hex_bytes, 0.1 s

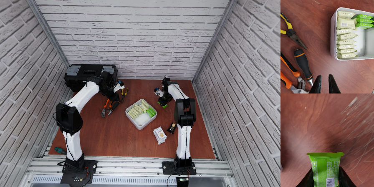R 200 857 565, -6 99 8, 78 0 63, 37. L -155 743 524, 43 89 12, 64 -21 -74, 16. Camera 900, 1 79 61, 100 -1 0

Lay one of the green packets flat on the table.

7F58028368008008009B0800800800800800800D52
